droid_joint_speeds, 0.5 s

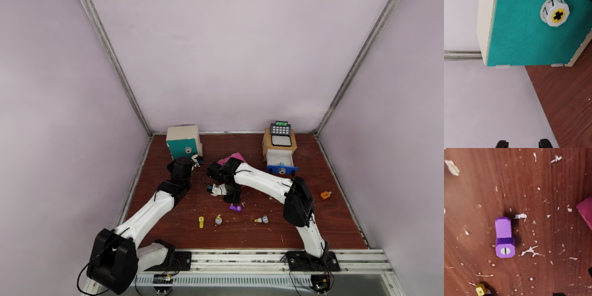R joints 58 122 111 -83 7 -23, 235 13 98, 4 -12 -99, 98 -18 6, 38. L joints -21 69 44 -6 -41 60, 363 284 204, 84 37 -39, -29 -30 -91, 22. Camera -112 59 873, 64 1 -77, 0 -100 -2

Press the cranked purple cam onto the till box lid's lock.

[0.00, -0.04, -0.09, 0.09, 0.00, 0.04, 0.61, 0.00, 0.00, 0.00, 0.00, 0.00, 0.00, 0.76]
